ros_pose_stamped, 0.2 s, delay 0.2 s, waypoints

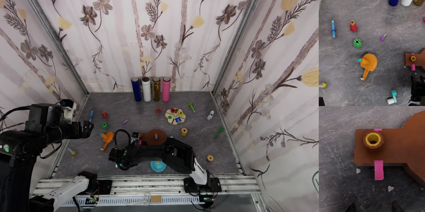R 205 73 62, 68 -5 -73, -11 -99 -3, 37. L 175 279 367, 67 -6 -74, -4 -100 4, 101. Camera -141 -59 877, 64 -1 -77, -2 -100 0
right_pose: {position: {x: 0.2045, y: 0.0729, z: 0.0618}, orientation: {x: 0.928, y: -0.056, z: 0.369, w: 0.006}}
right_gripper: {position: 0.0371}
left_pose: {position: {x: 0.1754, y: 0.2794, z: 0.3671}, orientation: {x: 0.933, y: -0.013, z: 0.359, w: 0.025}}
left_gripper: {position: 0.1008}

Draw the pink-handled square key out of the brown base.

right_pose: {position: {x: 0.2079, y: 0.0668, z: 0.0603}, orientation: {x: 0.923, y: -0.053, z: 0.381, w: 0.019}}
right_gripper: {position: 0.0366}
left_pose: {position: {x: 0.1752, y: 0.2787, z: 0.3678}, orientation: {x: 0.932, y: -0.008, z: 0.362, w: 0.024}}
